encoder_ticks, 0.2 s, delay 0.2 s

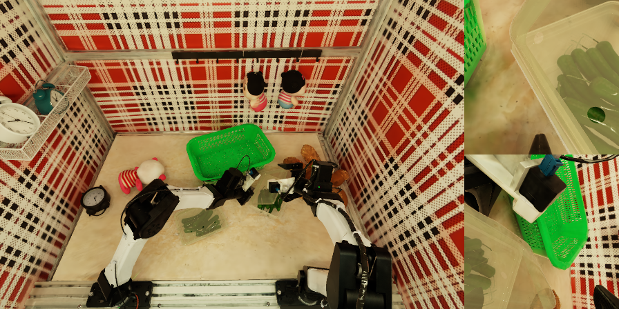R joints -7 72 40 -7 -37 -92, 355 -247 168, 69 52 -50, 62 -6 78, 92. L joints -49 130 82 11 5 5, 379 -147 40, 44 -66 -61, -83 -55 0, 0. Camera -122 -65 877, 64 0 -77, -1 -100 -1
1963,2870,2505,1969,1623,1007,92,1490,3530,2980,2176,2110,2100,0

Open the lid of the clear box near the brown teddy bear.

2105,2907,2623,1919,1751,1127,91,1511,3456,2945,2083,2115,2106,0
